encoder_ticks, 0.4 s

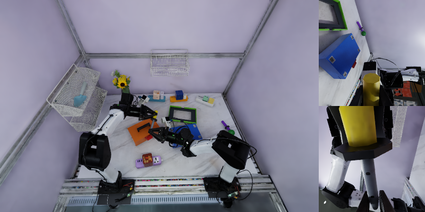R joints 52 101 39 75 -24 90, 229 101 230, 23 95 19, 12 17 -98, 16. L joints -10 95 75 -36 72 -22, 328 82 250, 0 -97 -26, -25 -25 94, 20. Camera -128 63 874, 64 -1 -77, -2 -100 0
2639,3201,2487,2904,1771,3075,16,1938,3129,2903,1641,2868,1799,20

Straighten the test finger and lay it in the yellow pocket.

2637,3181,2479,2889,1769,3079,28,1938,3129,2903,1639,2874,1799,5
